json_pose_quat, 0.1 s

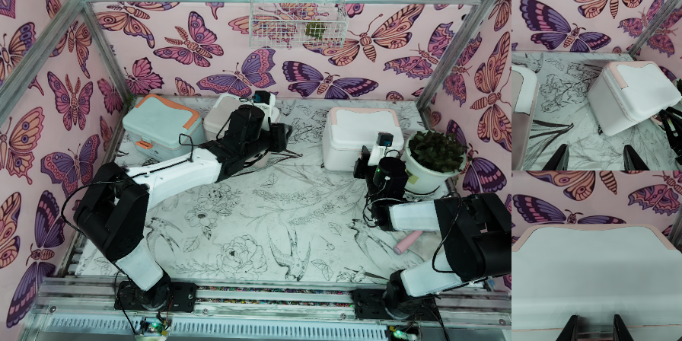R 394 -270 144, 98 -6 -20, -6 -100 1, 30. L 391 -11 229, 72 -58 -38, -44 -80 41, 42. Camera -161 37 842, 56 3 -83, 4 -100 -1
{"right": {"position": [0.394, -0.270, 0.144], "rotation": [0.022, 0.775, -0.019, 0.632], "gripper": 0.030}, "left": {"position": [0.391, -0.011, 0.229], "rotation": [0.300, 0.826, -0.095, 0.468], "gripper": 0.042}}

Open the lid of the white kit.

{"right": {"gripper": 0.000}, "left": {"position": [0.396, -0.078, 0.188], "rotation": [0.352, 0.862, -0.080, 0.357], "gripper": 0.018}}
